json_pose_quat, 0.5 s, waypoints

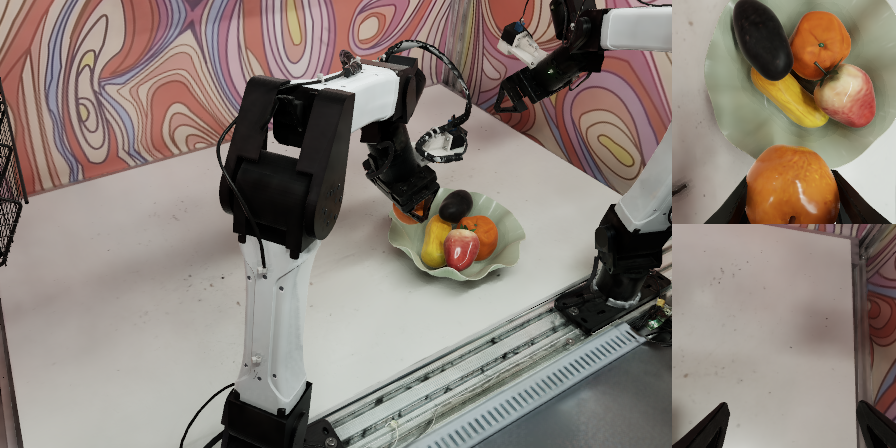R 367 -399 166, 65 0 -76, 13 -99 11, 94. L 224 -51 133, 2 -38 -93, -100 -2 -2, 52. Camera -301 385 659, 66 -38 -64, -50 -87 1
{"right": {"position": [0.367, -0.399, 0.166], "rotation": [0.028, 0.936, 0.078, 0.342], "gripper": 0.094}, "left": {"position": [0.224, -0.051, 0.133], "rotation": [0.130, 0.699, -0.689, 0.144], "gripper": 0.052}}

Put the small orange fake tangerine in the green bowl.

{"right": {"position": [0.367, -0.399, 0.167], "gripper": 0.095}, "left": {"position": [0.229, -0.079, 0.099], "rotation": [0.169, 0.612, -0.759, 0.143], "gripper": 0.047}}
